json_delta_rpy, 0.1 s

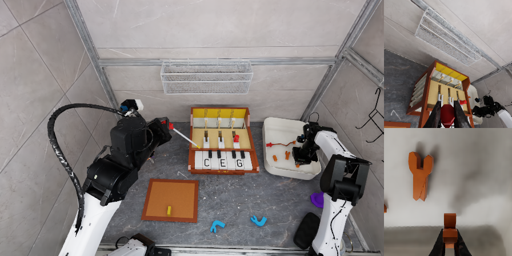R 452 -388 42, 3 -1 -100, -14 -99 1, 12. L 292 222 468, 94 -20 -26, 0 -79 61, 17. Camera -102 92 877, 67 7 -73, 8 -100 -2

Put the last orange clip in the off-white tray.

{"right": {"position": {"x": 0.3, "y": 0.1, "z": 0.5}, "grip": 0.00}, "left": {"grip": 0.00}}
